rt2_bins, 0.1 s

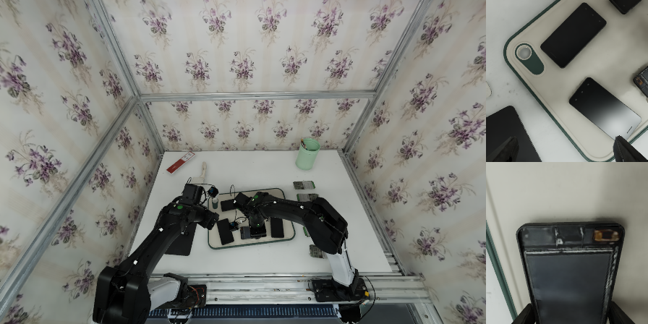R 237 -2 27, 1 -1 -100, 100 9 1, 57. L 273 199 128, 40 -28 -87, -57 -82 -1, 78. Camera -123 60 899, 67 -2 -75, -4 -100 -1

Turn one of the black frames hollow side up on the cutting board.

0 128 128 128 128 128 128 35 128 128 128 128 128 128 36
